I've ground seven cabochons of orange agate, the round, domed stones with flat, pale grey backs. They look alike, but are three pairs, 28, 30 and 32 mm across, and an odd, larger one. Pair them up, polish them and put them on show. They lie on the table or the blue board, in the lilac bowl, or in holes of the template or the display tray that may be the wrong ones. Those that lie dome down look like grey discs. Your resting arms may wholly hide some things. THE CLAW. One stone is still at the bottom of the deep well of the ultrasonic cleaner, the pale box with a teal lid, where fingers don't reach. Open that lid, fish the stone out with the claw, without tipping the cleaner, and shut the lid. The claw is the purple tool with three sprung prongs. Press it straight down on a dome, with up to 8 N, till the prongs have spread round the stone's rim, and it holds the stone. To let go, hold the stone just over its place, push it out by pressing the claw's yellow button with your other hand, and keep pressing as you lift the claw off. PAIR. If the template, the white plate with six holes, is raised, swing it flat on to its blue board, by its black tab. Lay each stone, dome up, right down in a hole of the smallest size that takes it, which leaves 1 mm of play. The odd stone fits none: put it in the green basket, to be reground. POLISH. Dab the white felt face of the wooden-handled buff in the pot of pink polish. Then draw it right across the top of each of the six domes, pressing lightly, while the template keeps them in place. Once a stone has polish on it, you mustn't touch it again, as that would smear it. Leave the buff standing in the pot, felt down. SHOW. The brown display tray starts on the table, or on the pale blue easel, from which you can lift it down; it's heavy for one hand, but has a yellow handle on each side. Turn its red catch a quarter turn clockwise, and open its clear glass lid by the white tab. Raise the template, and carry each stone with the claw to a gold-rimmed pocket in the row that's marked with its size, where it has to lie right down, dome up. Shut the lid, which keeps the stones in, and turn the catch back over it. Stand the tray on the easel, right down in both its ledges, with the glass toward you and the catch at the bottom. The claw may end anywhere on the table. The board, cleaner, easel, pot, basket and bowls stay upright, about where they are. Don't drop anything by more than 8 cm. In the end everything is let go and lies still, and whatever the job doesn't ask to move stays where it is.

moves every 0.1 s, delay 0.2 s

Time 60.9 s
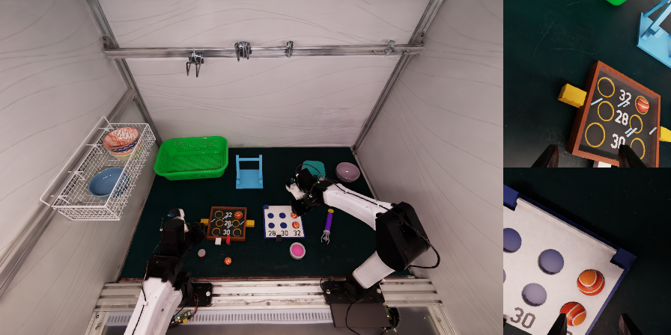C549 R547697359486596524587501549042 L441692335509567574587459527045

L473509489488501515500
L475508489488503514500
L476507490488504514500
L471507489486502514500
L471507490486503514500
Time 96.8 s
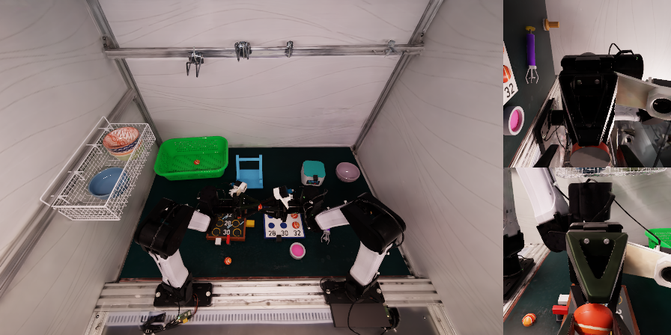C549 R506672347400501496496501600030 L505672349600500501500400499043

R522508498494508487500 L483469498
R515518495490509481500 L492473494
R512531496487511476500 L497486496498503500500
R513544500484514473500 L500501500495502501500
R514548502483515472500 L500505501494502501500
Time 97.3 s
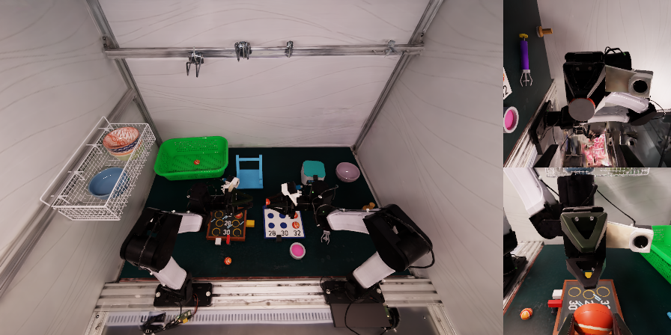C549 R513667349400507505505501600030 L499664349600499504499400495043

R515545502484515472500 L500505501495502501500
R517542502486515473500 L500504501496502501500
R518540501487514473500 L500504501497501501500
R520540500488514473500 L500502502
R521539500488514473500 L500501502
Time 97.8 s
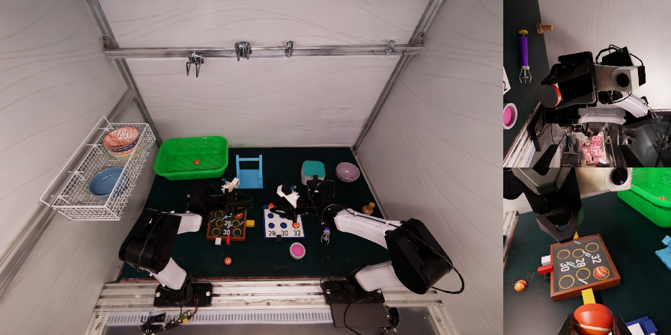C549 R518677350409537519525513596030 L499664349600500503500400498043

R522537499488514474500
R522535499489514474500
R522534499489514474500
R521533499488515474500
R522535499487515474500
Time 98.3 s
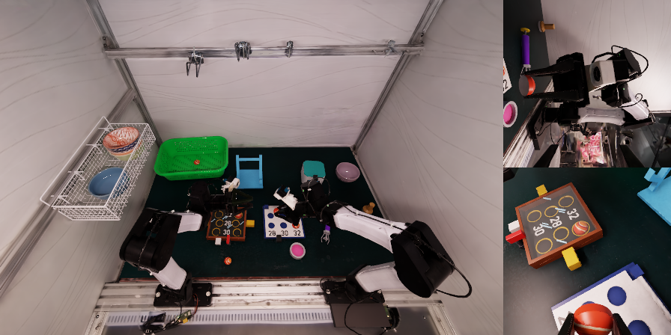C549 R524688350428564526545515588030 L499665349600500502500400500043

R523537498486515474500
R524536497486516473500
R523533496486516473500
R521529496487515474500
R518523495490511480500
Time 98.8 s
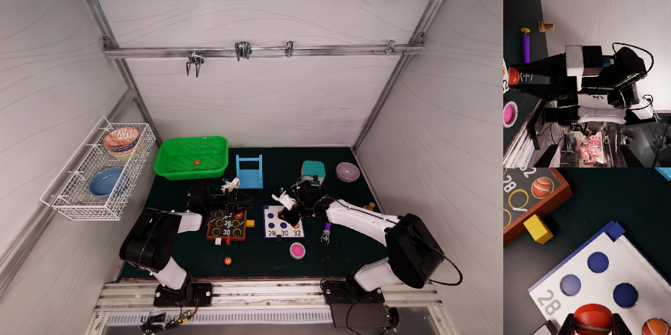C549 R529696352453584527563510577030 L499665349600500502500400500043

R516522493492509484500
R513521491493507487500
R509521492493505488500
R506520493494505489500
R504518494495503491500
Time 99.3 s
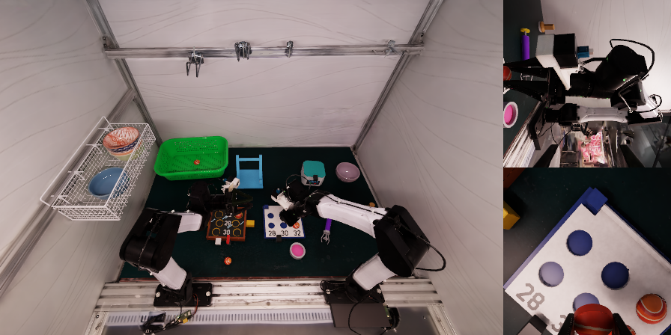C549 R532701351472593524573504569030 L499665349600500502500400499043

R503517493496502493500
R504514494497501494500
R504512495497501495500
R505511495497500495500
R505511495497500495500
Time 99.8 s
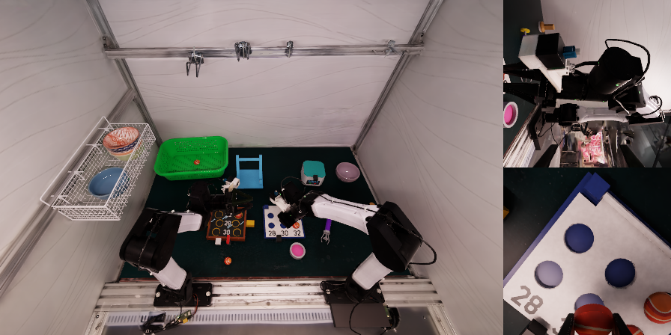C549 R532704350477595522575503566030 L499665349600500502500400499043

R504511495497500495500
R504511495497500496500
R504509496498500496500
R503505497
R502503498
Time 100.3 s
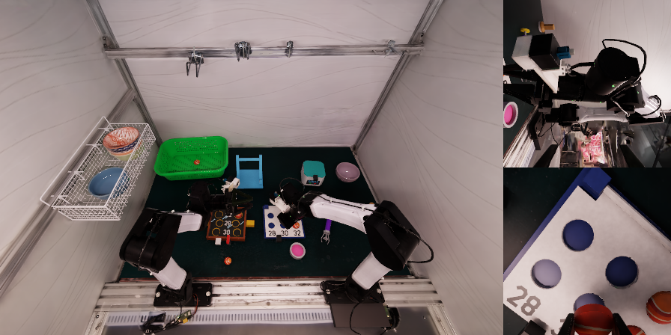C549 R532706350480596521575502566030 L499665349600500502500400499043

R501502498
R501502499
R501502499
hold
R500505497
R499509496
R499509496
R500511498
